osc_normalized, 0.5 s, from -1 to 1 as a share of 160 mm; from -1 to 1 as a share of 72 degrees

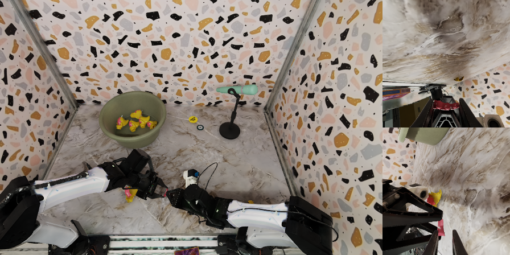R 159 -22 97, 50 71 -50, 9 -62 -78, 17. L 171 10 97, -2 -68 -74, 88 -37 31, 31. Camera -161 -72 876, 65 -4 -76, -2 -100 3

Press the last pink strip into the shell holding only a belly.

[-0.148, -0.660, -0.035, -0.218, 0.157, -0.214, -0.09, 0.070, 0.349, -0.090, 0.287, -0.063, -0.204, 1.00]
